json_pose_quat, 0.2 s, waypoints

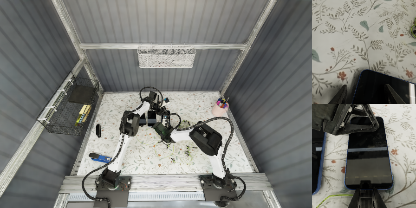R 374 -20 17, 78 -7 -63, -6 -100 3, 18. L 518 -32 20, 9 -77 -63, -97 -20 11, 53. Camera -117 54 894, 63 0 -77, -1 -100 -1
{"right": {"position": [0.374, -0.020, 0.017], "rotation": [0.029, 0.902, -0.022, 0.431], "gripper": 0.018}, "left": {"position": [0.518, -0.032, 0.020], "rotation": [0.311, 0.715, -0.550, 0.300], "gripper": 0.053}}

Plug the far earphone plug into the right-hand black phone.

{"right": {"position": [0.379, -0.023, 0.017], "rotation": [0.030, 0.899, -0.031, 0.437], "gripper": 0.000}, "left": {"position": [0.515, -0.036, 0.046], "rotation": [0.327, 0.709, -0.546, 0.302], "gripper": 0.062}}
